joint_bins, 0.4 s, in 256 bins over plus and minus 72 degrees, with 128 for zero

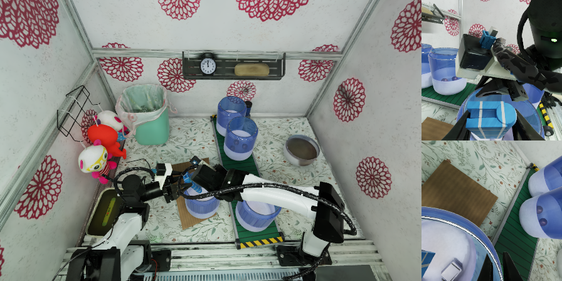R joints 64 103 84 -44 36 6, 277 41 186, 72 9 -69, 55 -69 48, 10. L joints -2 61 14 49 70 -9, 226 140 231, 31 -95 2, -95 -30 13, 45. Camera -113 80 888, 62 -4 -78, -4 -100 2

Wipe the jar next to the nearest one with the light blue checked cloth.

128 128 128 128 128 128 0 116 143 140 124 124 129 0
